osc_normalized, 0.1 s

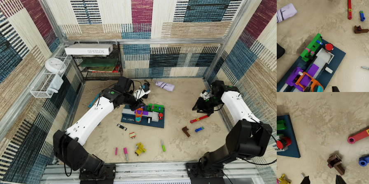R 308 -300 160, 17 36 -92, -31 -87 -39, 33. L 306 45 255, 27 -65 -71, -92 -40 2, 24. Camera -109 69 863, 63 0 -78, -2 -100 -1

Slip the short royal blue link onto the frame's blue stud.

[-0.018, -0.038, -0.031, -0.012, 0.050, -0.093, 0.27, 0.004, 0.000, -0.001, 0.000, 0.000, 0.000, 0.45]
